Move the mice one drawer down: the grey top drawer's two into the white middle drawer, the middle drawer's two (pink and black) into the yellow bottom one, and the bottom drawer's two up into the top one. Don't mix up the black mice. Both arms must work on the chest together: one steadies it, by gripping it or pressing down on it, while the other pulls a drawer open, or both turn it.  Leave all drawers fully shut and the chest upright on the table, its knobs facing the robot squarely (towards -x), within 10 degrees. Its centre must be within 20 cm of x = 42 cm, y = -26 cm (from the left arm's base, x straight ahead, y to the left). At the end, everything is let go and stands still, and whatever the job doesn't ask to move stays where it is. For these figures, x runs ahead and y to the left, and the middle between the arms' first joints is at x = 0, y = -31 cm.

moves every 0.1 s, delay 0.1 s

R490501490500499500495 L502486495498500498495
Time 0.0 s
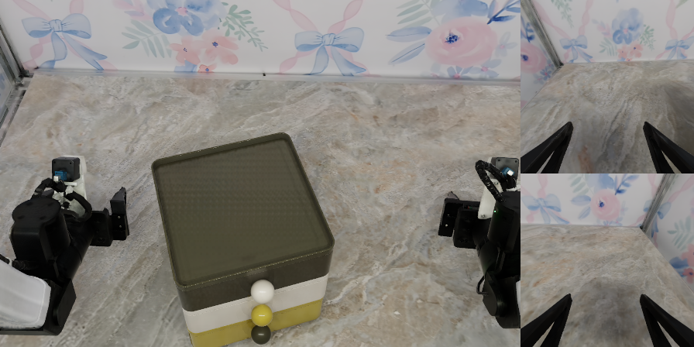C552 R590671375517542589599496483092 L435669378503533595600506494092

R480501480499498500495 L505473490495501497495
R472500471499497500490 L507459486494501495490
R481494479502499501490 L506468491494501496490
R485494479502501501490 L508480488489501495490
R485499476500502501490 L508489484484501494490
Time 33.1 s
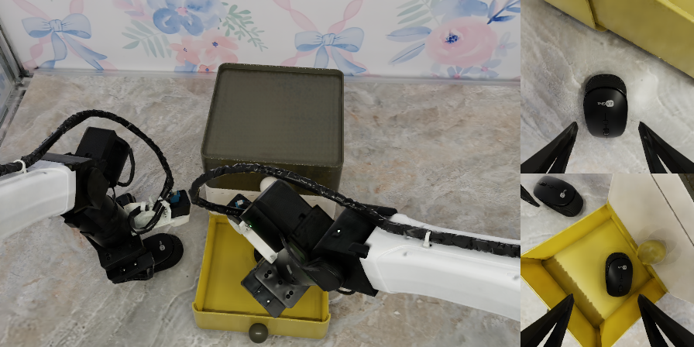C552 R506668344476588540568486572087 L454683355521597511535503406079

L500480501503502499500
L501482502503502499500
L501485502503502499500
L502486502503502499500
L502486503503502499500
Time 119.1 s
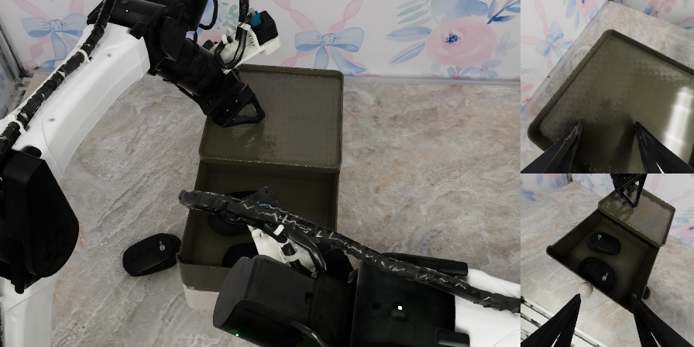C552 R507631324478570568588484544068 L498637394556578526541501409069

R490488504484470501500 L499503499
R492490504484469501500 L499503499
R493492502484468501500 L499503499
R493494502484468501500 L499504498
R492498502484467501500 L499503499
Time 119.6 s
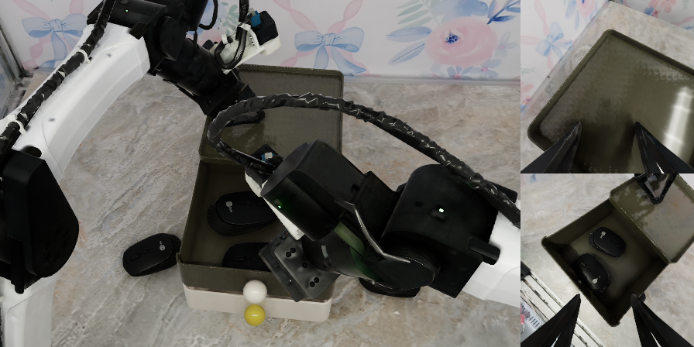C552 R510629332469583546573491567068 L498637394556578526541501409069

R492502500484467501500 L499503498
R493503499484467501500 L499503499
R492502497485468502500 L499503499
R492500496486470503500 L499503499
R492499492489475505500 L499503498
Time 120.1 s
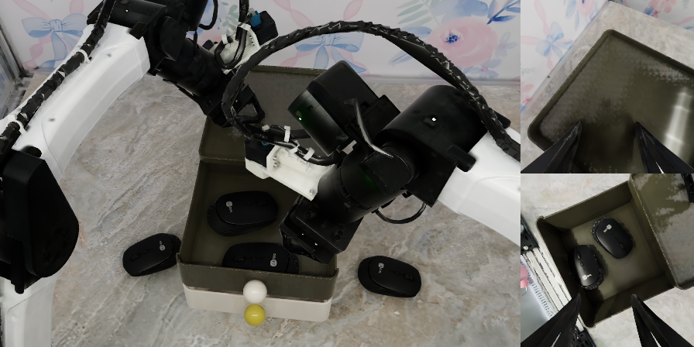C552 R513632339466592519551501586068 L498637394556578526541501409069

R492498490489477505500 L499503498
R492498490489478505500 L499503499
R491498493490479505500 L499503499
R492501492489479505500 L499503498
R493503490487478504500 L499503498
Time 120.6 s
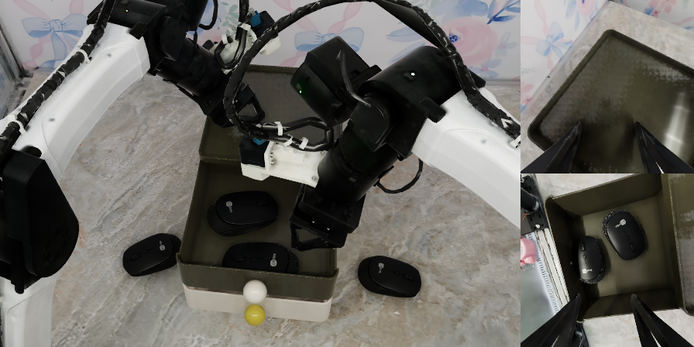C552 R514634340467594500531511594068 L498637394556578526541501409069

R492500489489481505500 L499503499
R492498489491486506500 L499503499
R493495488494491507500 L499503499
R492492490495495508500 L499503498
R490492493496497509500 L499503498
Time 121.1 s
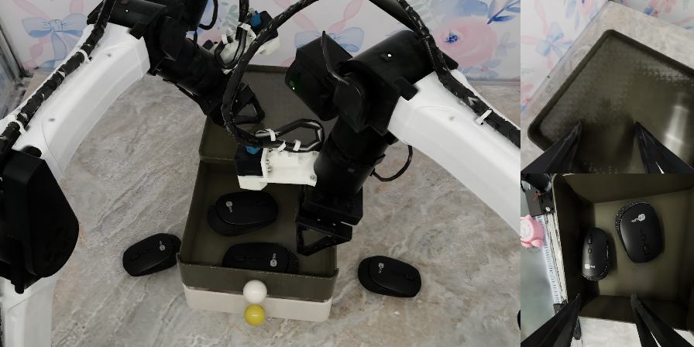C552 R514636339471595487517518597068 L498637394556578526541501409069

R490492494497498509500 L499503498
R490493495497498508500 L499503499
R492494496498499506500 L499503498
R494495497499499505500 L499503499
R497497499500500503500 L499504498
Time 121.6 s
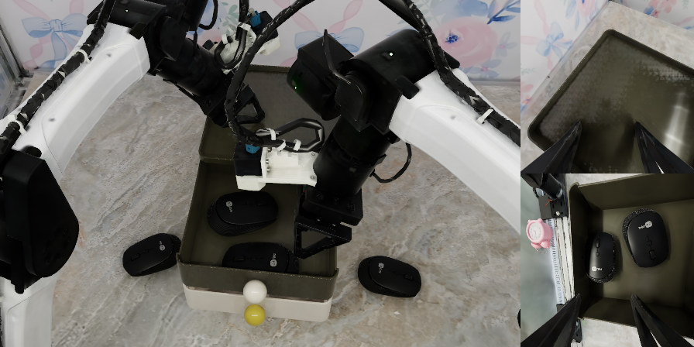C552 R512635338466592483513522597068 L498637394556578526541501409069

R498498500 L499503498
L499503498
L499503499
L499503499
R502499499 L499503498
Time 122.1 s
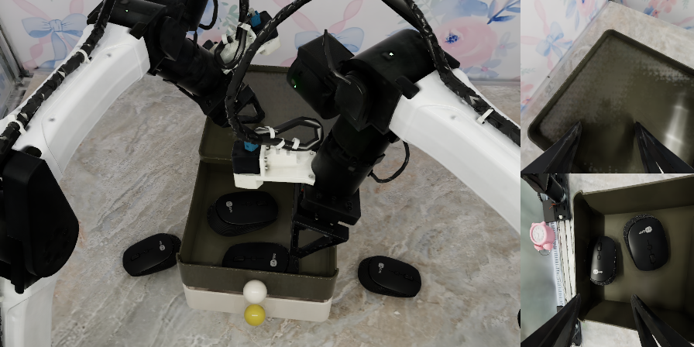C552 R511635338464592483513523597068 L498637394556578526541501409069

R502499499 L499503499
R502499499 L499503499
L499504499
R501502500 L499504498
R501502500 L499503498
